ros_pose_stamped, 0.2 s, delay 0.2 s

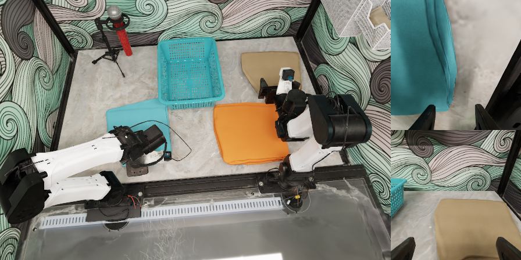R 364 -318 140, 99 -2 -11, -2 -100 1, 90. L 100 219 48, 13 15 -98, -99 -9 -15, 47. Camera -188 28 841, 46 -3 -89, -8 -100 -1
right_pose: {position: {x: 0.3644, y: -0.3180, z: 0.1398}, orientation: {x: 0.746, y: -0.003, z: 0.666, w: 0.009}}
right_gripper: {position: 0.0900}
left_pose: {position: {x: 0.1002, y: 0.2186, z: 0.0481}, orientation: {x: -0.738, y: 0.668, z: -0.001, w: 0.099}}
left_gripper: {position: 0.0465}

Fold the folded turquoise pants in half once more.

left_pose: {position: {x: 0.1113, y: 0.2091, z: 0.0399}, orientation: {x: -0.732, y: 0.674, z: -0.014, w: 0.097}}
left_gripper: {position: 0.0454}
